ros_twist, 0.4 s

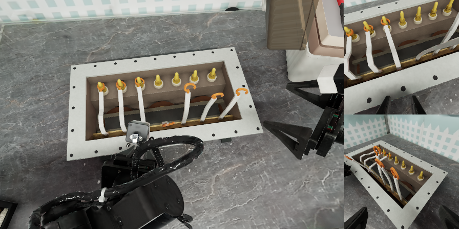R 268 -196 208, 62 70 -35, 74 -67 -1, 93. L 230 74 116, 78 -12 -61, -22 -97 -10, 27. Camera 102 23 565, 42 -5 -91, -9 -100 1

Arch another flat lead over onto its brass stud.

right_twist: {linear: {x: 0.000, y: 0.000, z: 0.000}, angular: {x: 0.00, y: 0.00, z: 0.00}}
right_gripper: {position: 0.093}
left_twist: {linear: {x: 0.028, y: -0.082, z: -0.002}, angular: {x: 0.09, y: -0.77, z: -0.05}}
left_gripper: {position: 0.028}
